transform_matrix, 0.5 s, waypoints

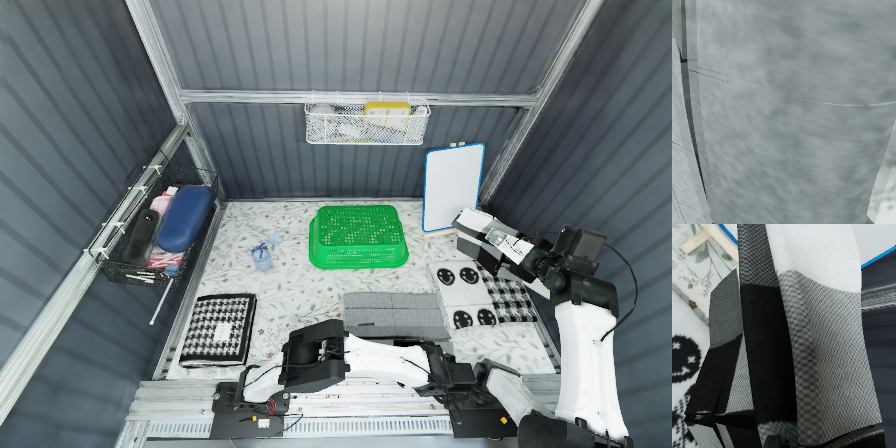R 277 -376 293, 81 -8 -58, 47 -50 73, 9. L 92 -99 60, 55 2 -84, -84 1 -55, 47. Camera -131 90 864, 65 -1 -76, -1 -100 1
right matrix: 0.351 0.467 0.812 0.277 0.860 -0.503 -0.083 -0.376 0.369 0.727 -0.578 0.293; gripper: 0.009
left matrix: 0.003 -0.836 0.549 0.092 -1.000 0.011 0.023 -0.099 -0.026 -0.549 -0.836 0.060; gripper: 0.047

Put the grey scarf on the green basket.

right matrix: 0.351 0.467 0.812 0.277 0.860 -0.503 -0.083 -0.375 0.369 0.727 -0.578 0.293; gripper: 0.000
left matrix: -0.072 -0.607 0.792 0.165 -0.996 0.082 -0.028 -0.055 -0.048 -0.791 -0.610 0.232; gripper: 0.037
